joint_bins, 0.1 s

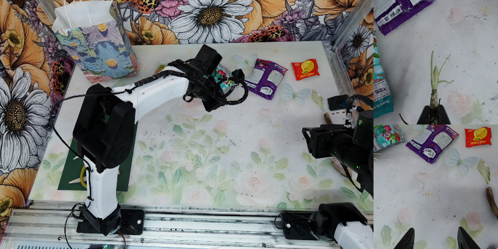R joints 4 37 33 -38 -3 -3, 234 -279 160, 73 11 -67, 14 -99 0, 46. L joints -36 121 94 -36 20 30, 377 -41 84, 15 -52 -84, -95 -31 2, 10. Camera -20 30 702, 45 7 -89, 3 -100 -6

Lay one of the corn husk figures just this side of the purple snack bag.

128 128 128 128 128 128 125 123 134 136 129 126 123 22
